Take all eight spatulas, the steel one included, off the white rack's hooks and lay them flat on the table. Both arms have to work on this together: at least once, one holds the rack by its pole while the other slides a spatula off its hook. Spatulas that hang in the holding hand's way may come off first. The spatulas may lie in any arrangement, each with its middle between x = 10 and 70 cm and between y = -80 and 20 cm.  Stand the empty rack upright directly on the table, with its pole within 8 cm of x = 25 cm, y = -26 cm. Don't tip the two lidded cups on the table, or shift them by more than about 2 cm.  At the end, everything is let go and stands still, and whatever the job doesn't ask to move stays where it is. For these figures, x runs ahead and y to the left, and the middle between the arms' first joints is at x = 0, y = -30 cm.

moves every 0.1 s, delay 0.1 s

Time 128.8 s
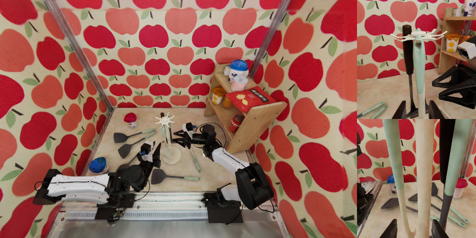C550 R490657349401499513513506599038 L473638330530500595595501470027

R474506514505506501500
R477499515506506501500
R484497512505505501500
R490499509504504501500
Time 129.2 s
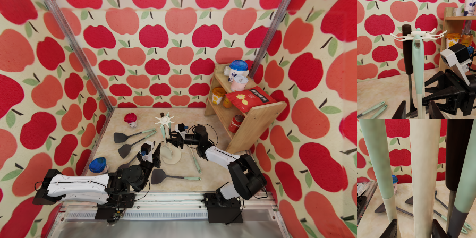C550 R481660351401499515515504599038 L473638330530500595595501470027

R496501508503504501500
R499502508503504501500
R500502507503503501500
R500502506502503500500
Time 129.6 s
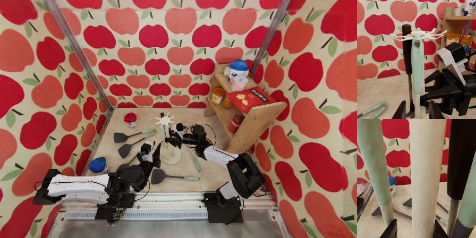C550 R479659351401498516516503599038 L473638330530500595595501470027

R500503506502502500500
R500503505
R500503504
R501501503
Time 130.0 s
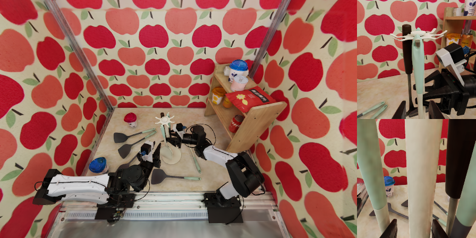C550 R479660352401498517517502599038 L473638330530500595595501470027

hold
hold
hold
hold
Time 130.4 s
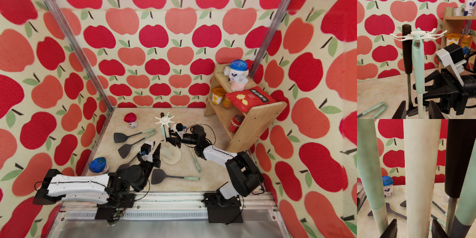C550 R479660353402498518518501598038 L473638330530500595595501470027

R501500501500501500474 L501501503500501499500
R500500500500501500474 L503501507
R500500500499500500486 L507503515500504498500
R500501498499499500494 L510503524500506497500
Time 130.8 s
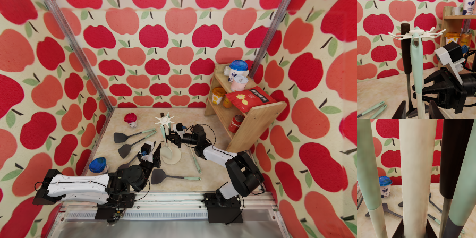C550 R479660354402498519519500598018 L474639330531500595595501469027

R500501498499499500494 L515505531499509497500
R500501498499499500494 L521505533499512497500
R500501498499499500504 L523504529499513496500
L523502524500513495500
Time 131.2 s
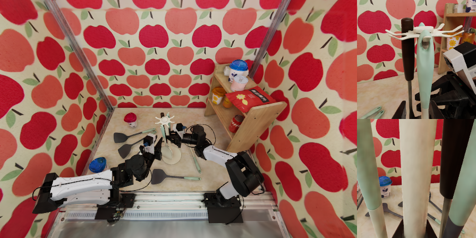C550 R479660354402498519519500598018 L475642341534502594594501466027

L520498515500511495500
L515494510501509495500
L511492505501506495500
L507491504501504495500
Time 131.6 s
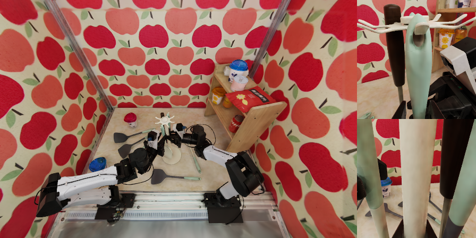C550 R479660354402498519519500598018 L479644346543503590590500457027

L505491503501502496500
L503492504501501496500
L502491504501500496500
L501491505501499496500
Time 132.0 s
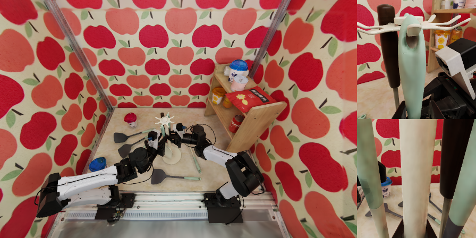C550 R479660354402498519519500598018 L480644346545503589589499455027

L501492504501499497500
L501491502502500497500
L500492501
L500495501
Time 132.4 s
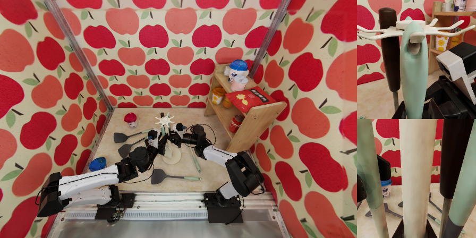C550 R479660353402498519519500598018 L481643347545501589589497455027

L500498500
hold
hold
hold
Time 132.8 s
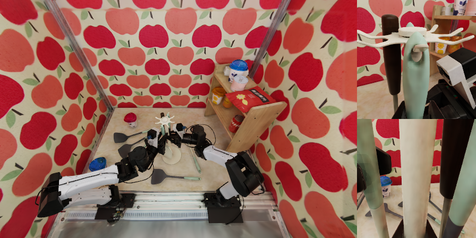C550 R479660353402498519519500598018 L481642347545500589589496455027

hold
L499501501500500501473
L499501502500500501473
L499501502500500501485
L500501502500500501485
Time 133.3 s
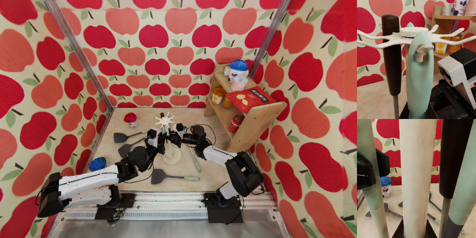C550 R479660353402498519519500598018 L481642347545500589589495455016

L498499499497495502485
L496498496495490502490
L494496492492490503490
L492496488491491503490
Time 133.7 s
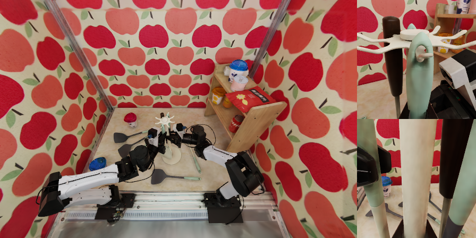C550 R479660353402498519519500598018 L481641347542503591591496459016

L490498487489494504490
L489498484489496504490
L488496482489498503490
L487495480490498503490
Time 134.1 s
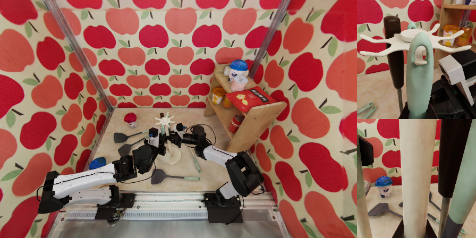C550 R479660353402497518518500598018 L480640344537514592593497463016

L485493477491498502490
R500500501499501500490 L484493476492498502490
R500500501499501500504 L483494478493497502490
L482497481494497503490
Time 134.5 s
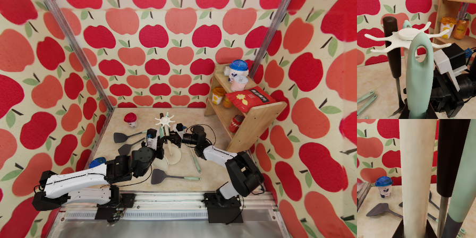C550 R479660353402497518518500598018 L479637337538522590592495462016

L483500488496496503490
L485502492497496503490
L487501496499496501490
L489499497500496500490
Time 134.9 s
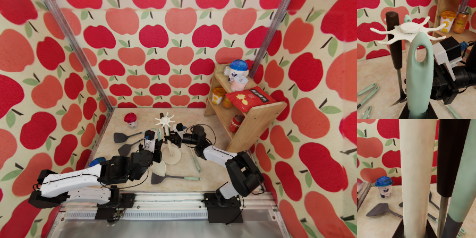C550 R479660353402497518518500598018 L477636333537528589593495463016

L491498498500497500490
L491497499501497500490
L492496499501497499490
L492495499501497499490
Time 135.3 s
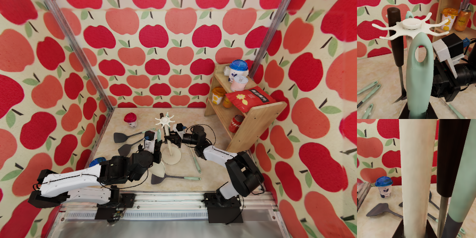C550 R479660353402497518518500598018 L476637333536529589593496463016

L493496499
L495496499
L497498500
hold
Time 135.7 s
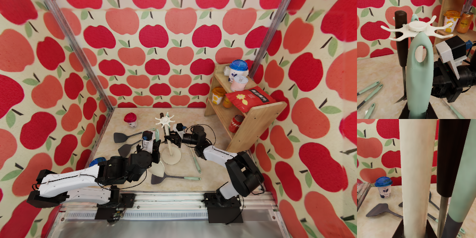C550 R479660353402497519519500598018 L474636332534528590594495465016

hold
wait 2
R500497499502499500490 L496498501
R500492499504499501490 L491495503500500499490
R500476499512500505490 L481489506500499498490
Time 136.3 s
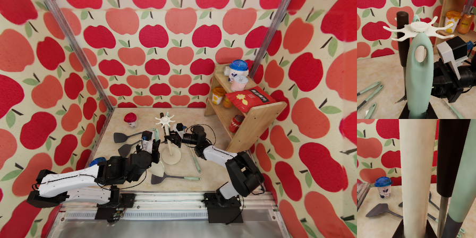C550 R479660353402497519519501598018 L474636332534528590594495466016

R501461499519501508490 L473485508499498497490
R502444497527501511490 L464484513497497498490
R503428494534501515490 L460485516496496500490
R504418493536501515490 L458494521493495504490
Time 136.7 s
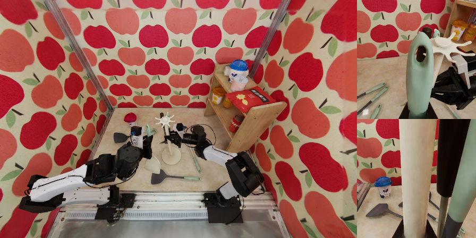C550 R479660353402497519519501598018 L463629336531526592595489472016

R505409492538502516490 L459504524490496509490
R506402492538504517490 L471523530484497514490
R506395492538507519490 L482539534478499518490
R507391493539514521490 L496553536473501519490
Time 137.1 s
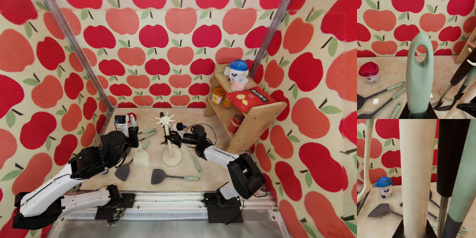C550 R479658353402499520520503598018 L446626345516533593599490486016

R509389494539519522490 L504565538469503519490
R512391496537526524490 L506570534467505516490
R516394498534532526490 L503569531467504512490
R520400501530536527490 L502564526468504508490
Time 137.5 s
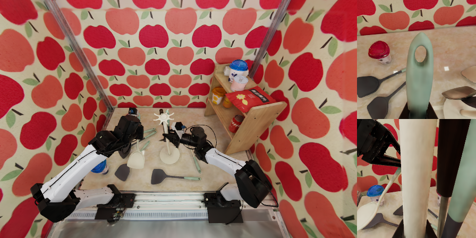C550 R478650352406495533534500594018 L445645360503562578600505493016

R524406503526539527490 L503565524468504507490
R527409506523541527490 L505571519467505506490
R530409508521542527490 L505574514466505505490
R533411509519542527490 L506575507465505503490
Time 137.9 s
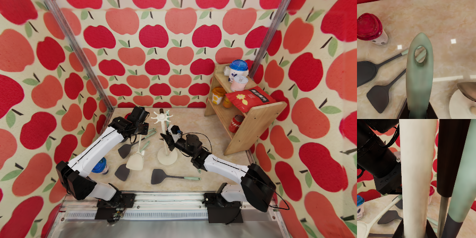C550 R476650352420495559559502581018 L445664370496583556599511491016

R534412511517543527490 L506574503465505502490
R532418512516542526490 L508573496466505502490
R529423513514541525490 L508571490466505501490
R525425512514536524490 L509567484468505501490
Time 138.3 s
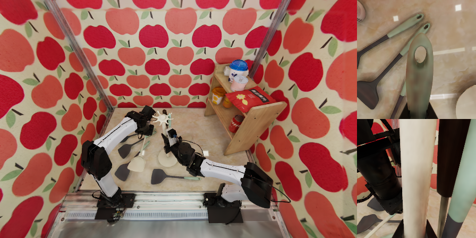C550 R478653353444498583583502556018 L448686375493595529598511486016

R524423510515532525490 L508564482470505500490
R522423508516526526490 L506558480474504500490
R519427507517521526490 L504553480477504500490
R514436505516515524490 L501544482482503500490
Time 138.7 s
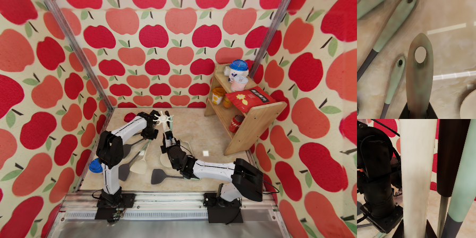C550 R480657356467500594594500533018 L451704374493599507598509481016

R510443504516510521490 L500539485486502500490
R505456503513506516490 L498534487489501499490
R502468503510503511490 L497534485489501500490
R500480502507502506490 L495534483489501500490
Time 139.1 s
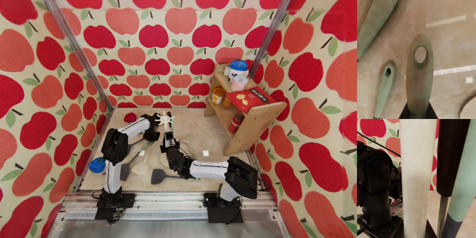C550 R482659357474499597597501526018 L453712374493600502598507479016

R499491502505501502490 L494533482489501501490
R499497502504501500506 L493528482490501501490
R498503502502501498500 L493524483490501501490
R498502502502500498500 L493521483490501501490
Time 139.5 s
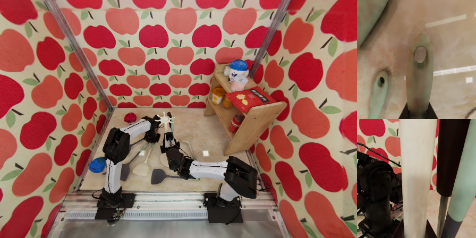C550 R482660357475499597597501525018 L453717374494600502598507479016

R498502502502500498500 L493519482489501501490
R498502502502500498500 L493519480489501501490
R498502502502500498500 L492518480488501501490
R498502502502500498500 L492518480488501501490
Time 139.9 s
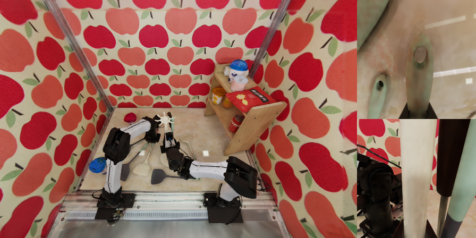C550 R482660357475499597597501525018 L453718375494600503598506479016

R498502502502500498500 L492517480489501501490
R498502502502500498500 L492515481490501502490
R498502502502500498500 L493509485492501502490
R499502502 L497502492496500501490
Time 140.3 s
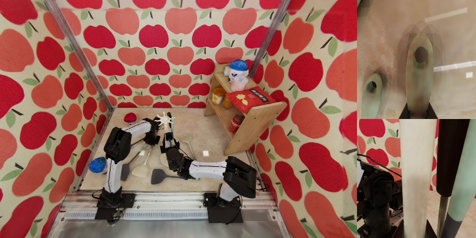C550 R482660357475498597597501525018 L452722371493600496597506478016

R500502502 L498499497
R500502501
R500502501
hold
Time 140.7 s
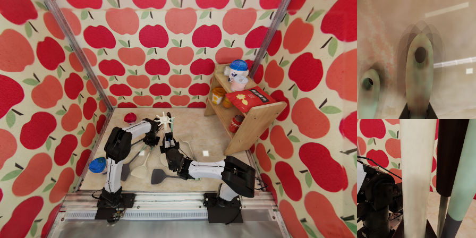C550 R481660357475497597597500525018 L451722370492599493597506477016

hold
R499501500500500498518 L500499501500500500514
R499501500500500498518 L500499501500500500513
R500500500500500498511 L500499501501500500511
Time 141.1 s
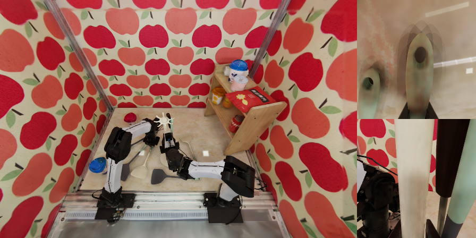C550 R481661358475498597597499525029 L451722369492599492597506477022

R502495500 L502499503
R502493500 L502499504
R502492500 L502499504
R502492499 L502499504
